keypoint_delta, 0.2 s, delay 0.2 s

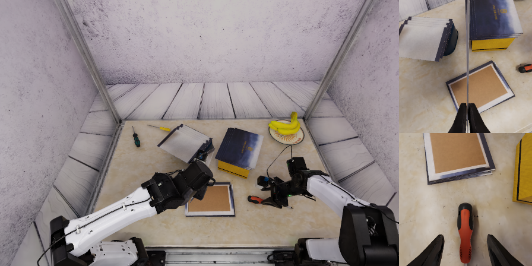R 260 812 358, -60 79 12, 20 1 98, 55. L -17 648 353, 25 72 65, 91 6 -41, 1. Camera 880, -1 75 66, 100 2 0

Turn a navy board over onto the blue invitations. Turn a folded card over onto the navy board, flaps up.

R500500500499500496501500505 L557529451428501518454481522
